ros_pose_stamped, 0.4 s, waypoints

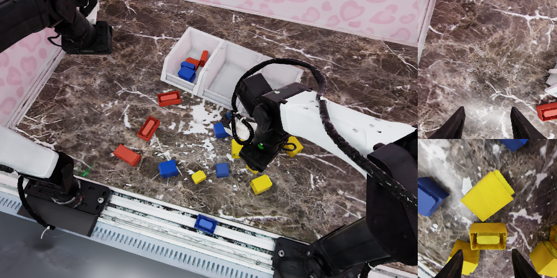R 200 -124 53, 0 0 -100, 91 -41 0, 56. L 336 334 151, 38 12 -92, 29 -96 0, 52. Camera -93 -75 714, 42 11 -90, 27 -96 1
right_pose: {position: {x: 0.2002, y: -0.1237, z: 0.0532}, orientation: {x: -0.838, y: -0.545, z: -0.002, w: 0.000}}
right_gripper: {position: 0.0556}
left_pose: {position: {x: 0.3359, y: 0.3337, z: 0.1511}, orientation: {x: -0.968, y: -0.145, z: -0.201, w: 0.030}}
left_gripper: {position: 0.0515}

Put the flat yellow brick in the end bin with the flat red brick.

right_pose: {position: {x: 0.2010, y: -0.1237, z: 0.0275}, orientation: {x: -0.838, y: -0.546, z: 0.002, w: 0.001}}
right_gripper: {position: 0.0554}
left_pose: {position: {x: 0.3358, y: 0.3337, z: 0.1510}, orientation: {x: -0.968, y: -0.145, z: -0.201, w: 0.029}}
left_gripper: {position: 0.0514}
